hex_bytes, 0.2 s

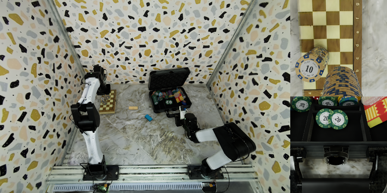R 265 806 503, -17 47 86, 98 0 19, 47. L -280 697 618, -2 94 34, 99 -2 10, 39. Camera 877, 1 76 65, 100 -2 0

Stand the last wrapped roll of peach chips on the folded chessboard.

8057FE7FD7FC7FC7F98717F98097FC7F6808800B5E
